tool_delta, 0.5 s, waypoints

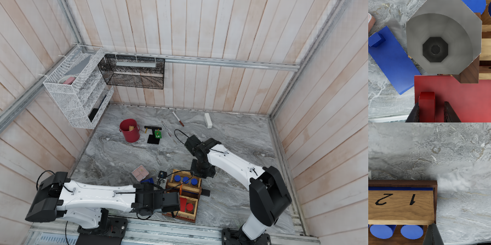R 92 778 327, 0 100 1, 97 0 -22, 0. L -89 778 221, 7 93 37, 98 1 -21, 27. Camera 880, 1 77 64, 100 -2 0

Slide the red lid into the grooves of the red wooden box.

R496501510500500499500 L502533496500499499499
